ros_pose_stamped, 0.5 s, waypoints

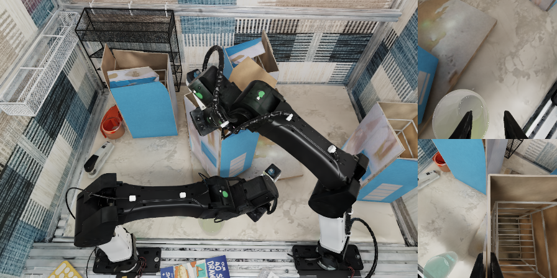R 300 64 323, 55 36 -75, 54 -84 -1, 6. L 144 -96 138, 40 -48 -78, -76 -65 1, 35. Camera -138 40 861, 56 1 -83, -1 -100 -2
right_pose: {position: {x: 0.3001, y: 0.0636, z: 0.3232}, orientation: {x: -0.897, y: -0.265, z: -0.338, w: 0.103}}
right_gripper: {position: 0.0061}
left_pose: {position: {x: 0.1442, y: -0.0961, z: 0.1379}, orientation: {x: 0.858, y: -0.391, z: 0.300, w: 0.143}}
left_gripper: {position: 0.0351}

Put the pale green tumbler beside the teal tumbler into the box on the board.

right_pose: {position: {x: 0.2988, y: 0.0575, z: 0.3266}, orientation: {x: -0.888, y: -0.268, z: -0.357, w: 0.108}}
right_gripper: {position: 0.0000}
left_pose: {position: {x: 0.1473, y: -0.0981, z: 0.0971}, orientation: {x: 0.862, y: -0.395, z: 0.290, w: 0.131}}
left_gripper: {position: 0.0360}
